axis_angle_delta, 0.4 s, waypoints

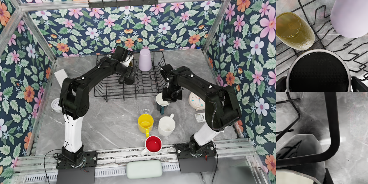R 258 -206 94, 1 1 -100, -18 -98 -1, 6. L 467 22 126, 47 -29 -83, -53 -85 0, 95. Camera -162 -8 885, 53 -3 -85, -8 -100 -2

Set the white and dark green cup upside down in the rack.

right position: -3.4 -1.6 7.1; rotation: 0.55 -0.54 -0.63 0.1; gripper: 0.0
left position: -0.4 -0.3 9.0; rotation: -0.93 -0.13 0.33 26.7; gripper: 9.5
